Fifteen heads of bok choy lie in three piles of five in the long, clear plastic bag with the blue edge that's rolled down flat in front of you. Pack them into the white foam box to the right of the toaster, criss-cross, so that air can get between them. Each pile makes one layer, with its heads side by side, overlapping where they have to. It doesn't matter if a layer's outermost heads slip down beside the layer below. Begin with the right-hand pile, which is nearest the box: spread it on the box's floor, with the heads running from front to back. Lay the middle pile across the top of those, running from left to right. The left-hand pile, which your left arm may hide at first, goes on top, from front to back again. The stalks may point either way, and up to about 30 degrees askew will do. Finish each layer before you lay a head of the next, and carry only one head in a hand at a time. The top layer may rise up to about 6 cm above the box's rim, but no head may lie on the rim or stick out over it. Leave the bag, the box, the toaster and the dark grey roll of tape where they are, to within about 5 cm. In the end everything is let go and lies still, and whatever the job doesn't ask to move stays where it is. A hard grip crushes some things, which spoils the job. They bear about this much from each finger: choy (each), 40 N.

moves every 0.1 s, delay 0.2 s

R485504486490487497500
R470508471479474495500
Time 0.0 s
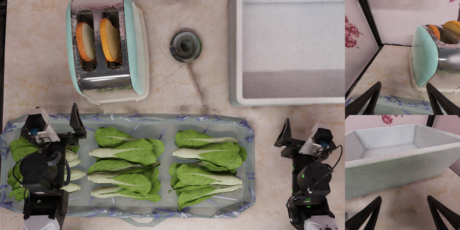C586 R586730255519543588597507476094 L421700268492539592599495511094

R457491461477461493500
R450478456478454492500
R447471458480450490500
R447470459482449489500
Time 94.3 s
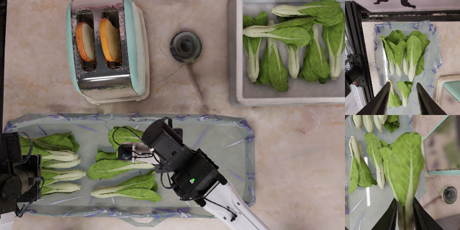C586 R495705246456587522508480598030 L407697224482598499495501600055

R571491525508494496500
R570499533509493496500
R569506540509493496500
R568510544509493497500
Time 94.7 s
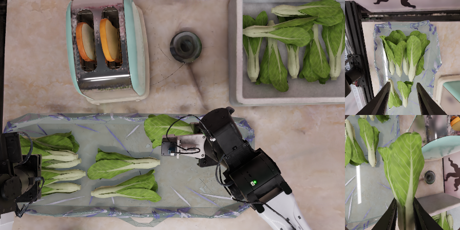C586 R519695256455584531507469595030 L407697224482598499495501600055

R566509547510493498500
R564510550511493498500
R562512554511493499500
R562514555510493499500
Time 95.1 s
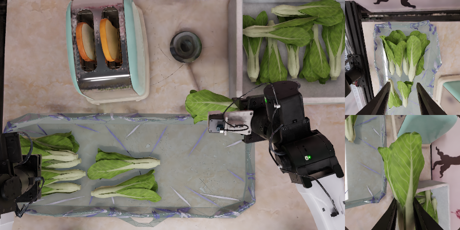C586 R543693271457581540506459591030 L407697224482598499495501600055

R563515555509493499500
R563515554509494499500
R562518550507494500500
R560523545505495500500
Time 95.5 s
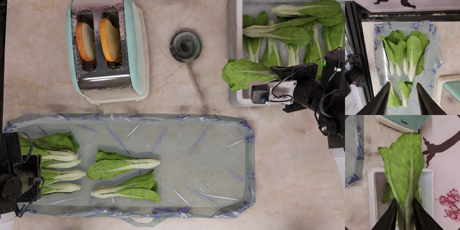C586 R565692291457575550504447584030 L407697224482598499495501600055

R551535538501496501500
R542546531497497501500
R525562520491498502500
R514573513487499502500
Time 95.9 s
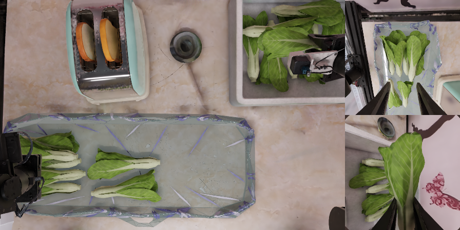C586 R585694308458571557503438579030 L407697224482598499495501600055

R504578505484499503500
R501577502485499503500
R500566500487499503500
R500556498489499502500
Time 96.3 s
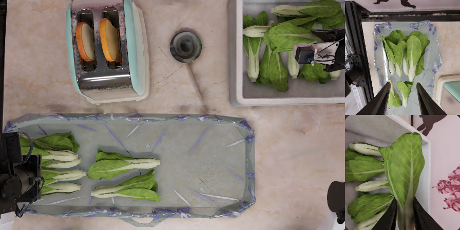C586 R588711312458575550503446584030 L407697224482598499495501600055

R500543498492500502500
R499534497493500502500
R499527496494500501528
R499526495494500501528
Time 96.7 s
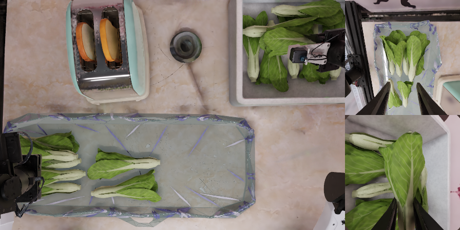C586 R588718312457577546503450586031 L407697224482598499495501600055

R499525494494500502517
R499524493494500502500
R498514487493500502500
R498501481493500502500
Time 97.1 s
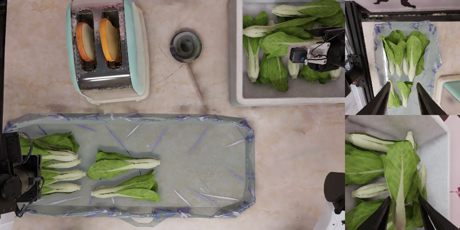C586 R588719312457578546503450587058 L407697224482598499495501600055

R498481479496500501500
R498463477498500501500
R491455477501501501500
R485459476501501501500
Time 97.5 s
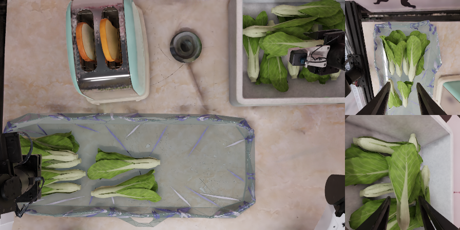C586 R588714309457578545503451587058 L407697224482598499495501600055

R470475467497501501500
R456489464494501501500
R442503455489501501500
R437509451488502501500
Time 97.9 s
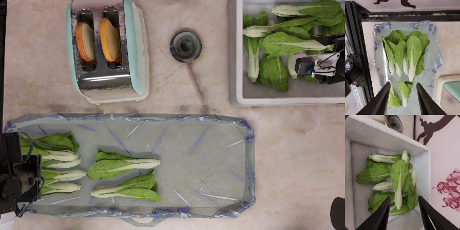C586 R581699299456576547503448586058 L407697224482598499495501600055

R438511448487504500500
R440511447487505500500
R441510449488505499500
R441511449488505499500
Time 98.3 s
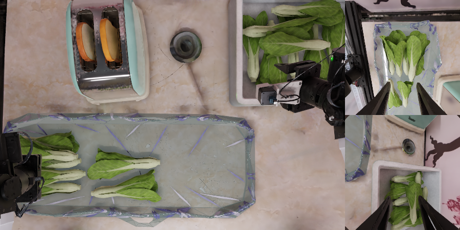C586 R558698280454580537499457590058 L407697224482598499495501600055

R441513450488505499500
R442515451488506499500
R442519452489506499500
R442522452490507499500
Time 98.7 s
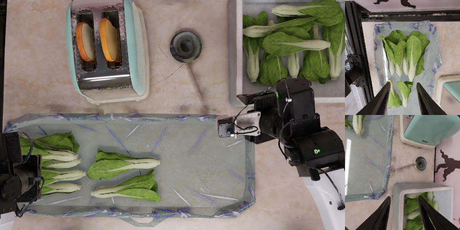C586 R535697262453583529497465594058 L407697224482598499495501600055

R442525452490506498500
R442526453491506498500
R442527454492506498500
R443528453492507498500
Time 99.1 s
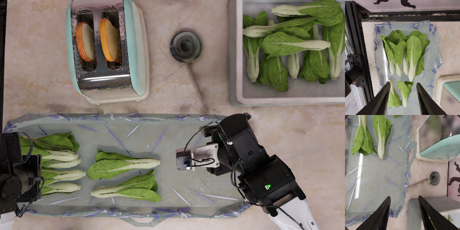C586 R514701243452585521494473596058 L407697224482598499495501600055

R442527453492506498500
R442529454491506497500
R443534457491505496500
R443536460492505495500
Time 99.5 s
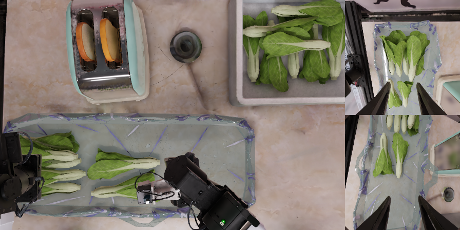C586 R493703223451586514491479597058 L407697224482598499495501600055

R451531467494503496500
R457526473496502497500
R475522488498503497500
R488520499499504496500
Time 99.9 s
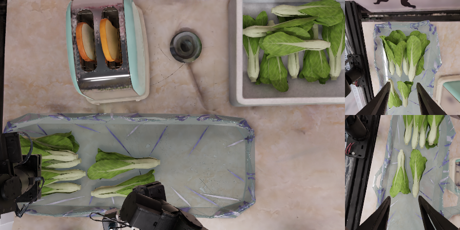C586 R476709207452587506487486598058 L407697224482598499495501600055

R498519506499504496500
R500519507499504496500
R501520507499504495500
R501521505499503495500
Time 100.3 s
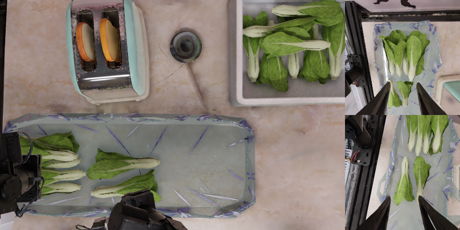C586 R473709205451587506488486598058 L407697224482598499495501600055

R501518505500502496500
R501511503
R501504502
R501502501
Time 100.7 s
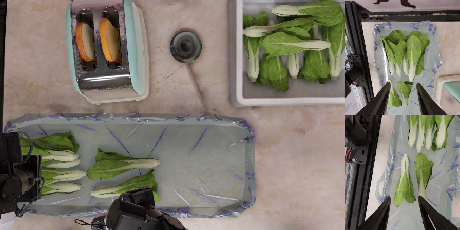C586 R473713206455589507489487599058 L407697224482598499495501600055

R502503500
R502503499
R502503499
R502502499
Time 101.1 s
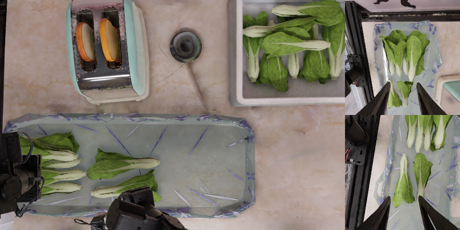C586 R473713206454589508490486599058 L407697224482598499495501600055

hold
hold
hold
hold
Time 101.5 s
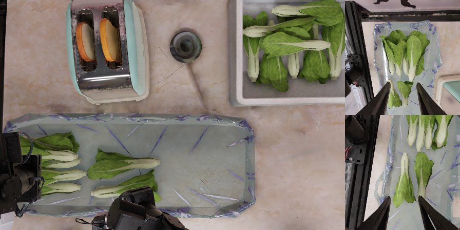C586 R473714206455589507490487599058 L407697224482598499495501600055

hold
R491507504500502502500
R482516508501503503500
R475531510501504503500
R472543510500504501500
R473544509500503501500
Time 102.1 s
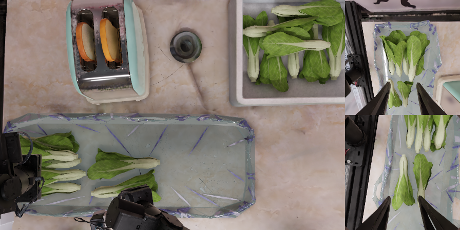C586 R470718208454588508492486599058 L407697224482598499495501600055

R475540506
R476529504501501502500
R477523502
R479517501
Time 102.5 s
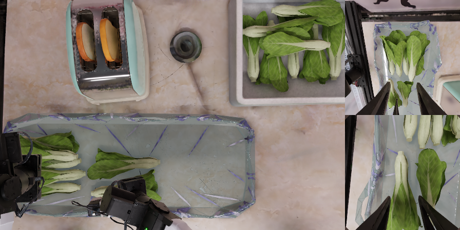C586 R465733210456590508494488599058 L407697224482598499495501600055

R481512501
R484508501
R486506500
R490508499501499501495
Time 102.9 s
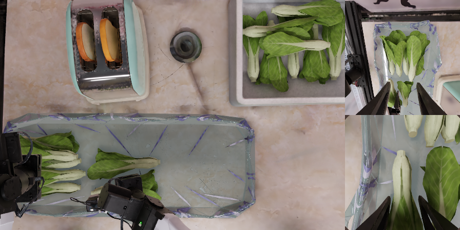C586 R462740210456589509495488599058 L407697224482598499495501600055

R493512498500499500495
R495512497500499499491
R496513497500499498491
R498513497500499498491
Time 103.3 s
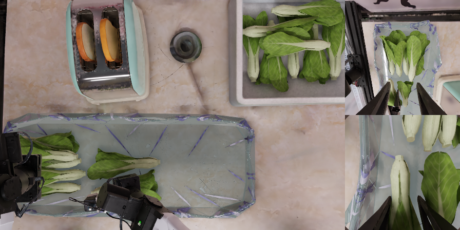C586 R460740211454588509495487599051 L407697224482598499495501600055

R500514497500500497491
R503507497499500496491
R506500497499500494491
R508483496498500494491
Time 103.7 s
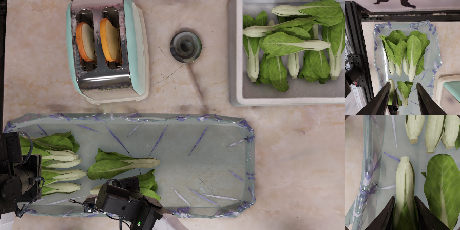C586 R460740210454588508494488599039 L407697224482598499495501600055

R508465496498500494491
R499449499500500498491
R492436502502500503491
R493448501503500504495
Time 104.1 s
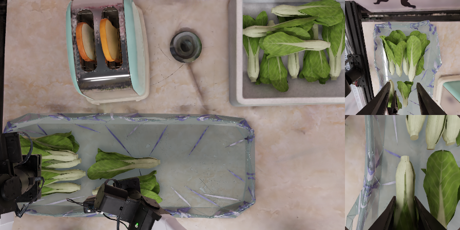C586 R462735210459591507494490599035 L407697224482598499495501600055

R499464499502500503495
R502477497501500501495
R501481497501499501506
R500481498
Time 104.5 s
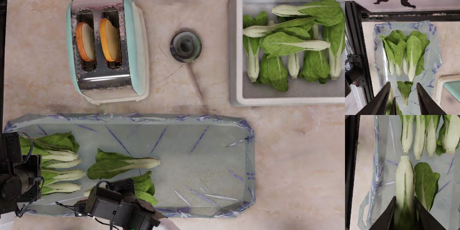C586 R460727210457590508494488599035 L407697224482598499495501600055

R498480499501500503500
R497479499502500503500
R496481500502500504500
R496487499501500503500
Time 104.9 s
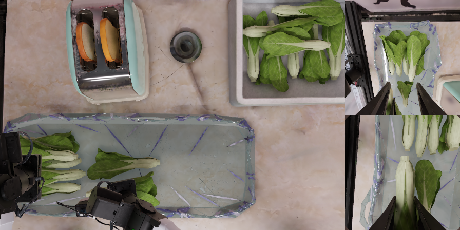C586 R461726210458590508494488599035 L407697224482598499495501600055

R498497499
R499504498
R500506499
R500506499
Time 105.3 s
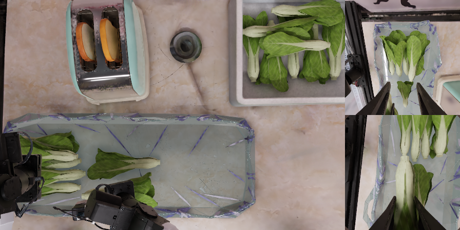C586 R460721210455589509495487599035 L407697224482598499495501600055

R500506499
R500505499
R500505499
R500505499
R500505500
R500505500
R514499507501498499500
R527494515502496498500
R547484526502496498500
R560467537504496500500
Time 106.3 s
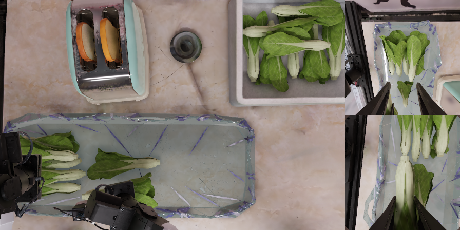C586 R462723210457590508493488599035 L407697224482598499495501600055

R569455543505497502500
R571452541506496502500
R572458537505495501500
R572465534503494499500
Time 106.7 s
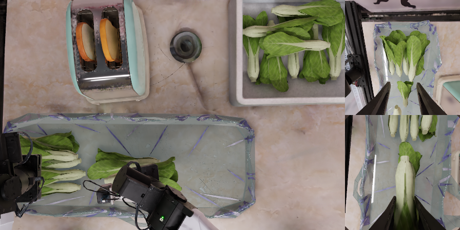C586 R481714226456589512495484599035 L407697224482598499495501600055

R573471535503494499500
R572472535504494499500
R571473537507494501500
R569473538509494502500
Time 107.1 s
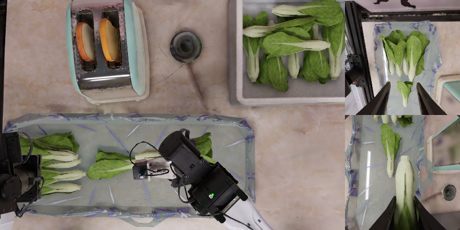C586 R504705242457589516497481598035 L407697224482598499495501600055

R569476540511494502500
R569480541511494502500
R569484541511494502500
R569487540510494501500
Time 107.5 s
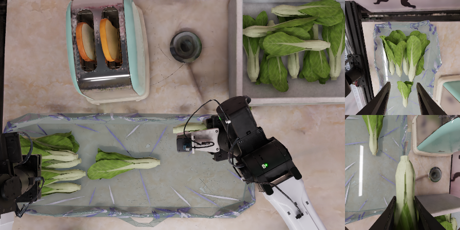C586 R527701258457587523499473596035 L407697224482598499495501600055

R568493540509495501500
R567501540507495500500
R567505539505495500500
R567504539505496501500
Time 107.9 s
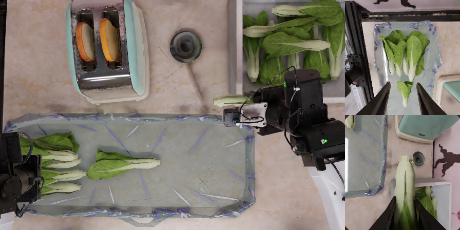C586 R551697275457583534501462593035 L407697224482598499495501600055

R566504538505496501500
R564505535504497502500
R553516529500497502500
R543527522497498502500
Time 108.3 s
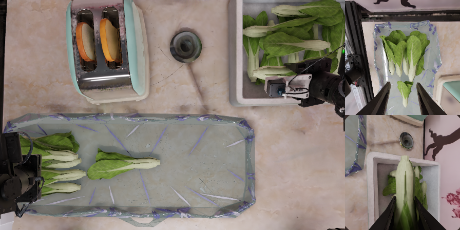C586 R574697292458580542503455589035 L407697224482598499495501600055

R526544511491498502500
R514556503487498503500
R504558497485498503500
R501557494485498503500
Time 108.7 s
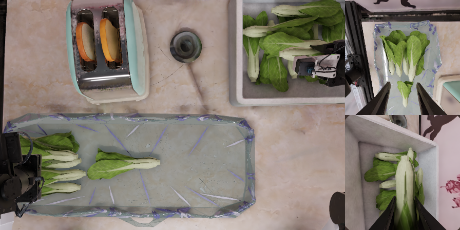C586 R587707300459582540504458591035 L407697224482598499495501600055

R500545494488498502500
R501534495491499502500
R501521495494499501500
R501513495496499501500
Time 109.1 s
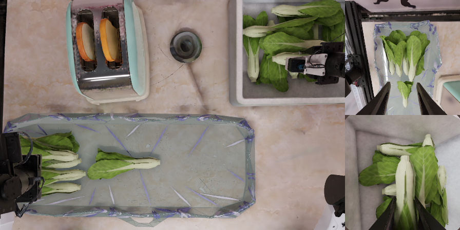C586 R587723300457585529504469595035 L407697224482598499495501600055

R500509494497499501527
R500508493497499501527
R500507493497499501516
R500503494498499501500
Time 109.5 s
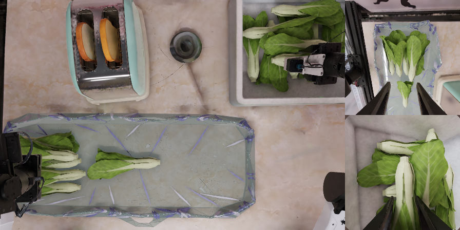C586 R587724299457586528505471596060 L407697224482598499495501600055

R500490492
R500478488500499501500
R499460487503499501500
R499442487507499500500
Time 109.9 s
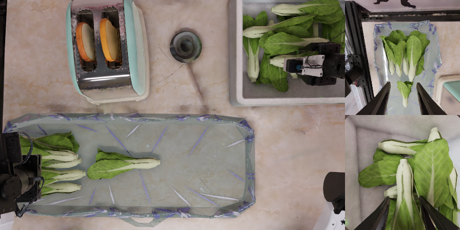C586 R587725299457586527505472596060 L407697224482598499495501600055

R489435483509500500500
R480438479508500500500
R460456469503500501500
R445471466499500501500
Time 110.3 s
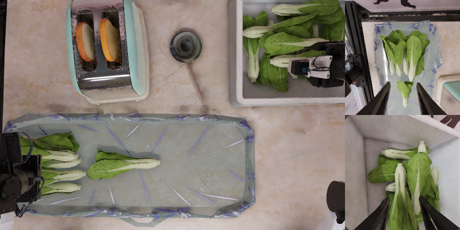C586 R585709295458584534504464593060 L407697224482598499495501600055

R433487457493500501500
R430492455491501501500
R431493453491502501496
R432493452491503500500
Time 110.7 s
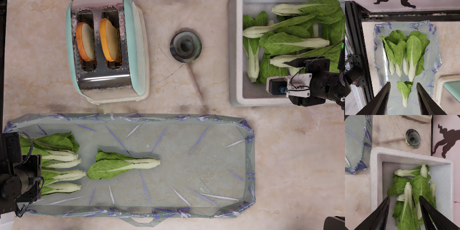C586 R564703282456585528500469595060 L407697224482598499495501600055

R433493454492504500500
R433495457493504500500
R433501459494504501500
R433505460495504501500
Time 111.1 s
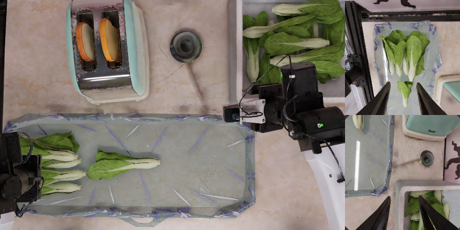C586 R539702266455587519497477597057 L407697224482598499495501600055

R433509460496504501500
R433511461497504501500
R433512462497504500500
R433512462498503500500
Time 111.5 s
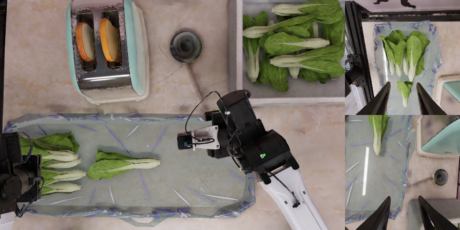C586 R514706249455588512494483598057 L407697224482598499495501600055

R435514464497503500500
R438521466496502499500
R447524473496501498500
R454520478498500498500
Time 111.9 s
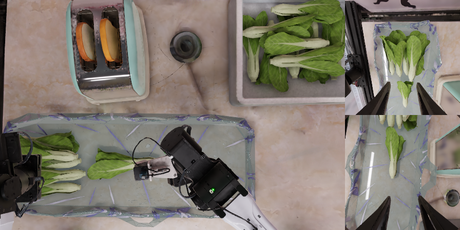C586 R492709233454588508490486598057 L407697224482598499495501600055

R473510490
R488504500
R499502506500503500500
R502502508
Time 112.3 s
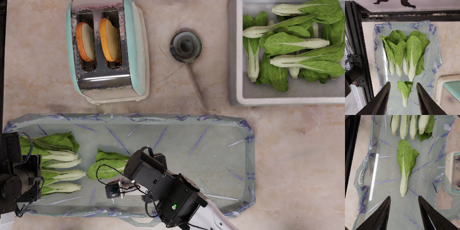C586 R480714225455589505487488598057 L407697224482598499495501600055

R502502508
R502502508
R502503507
R501504504
